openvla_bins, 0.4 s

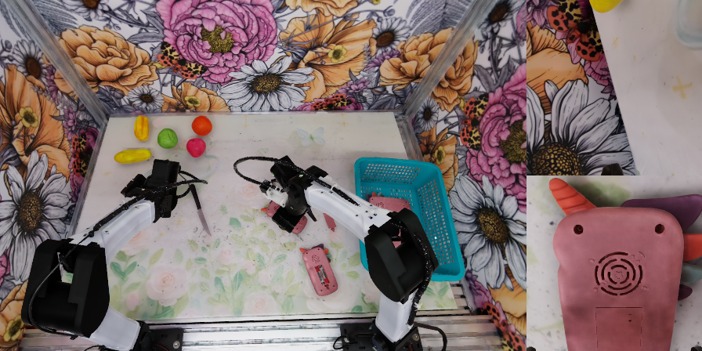R 81 121 848, -8 43 90, 59 -70 39, 85. L -382 42 807, -77 -11 62, 42 64 64, 0. Camera 843, 1 -48 -88

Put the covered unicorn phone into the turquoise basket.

128 132 135 128 128 128 236 128 128 128 128 128 128 0
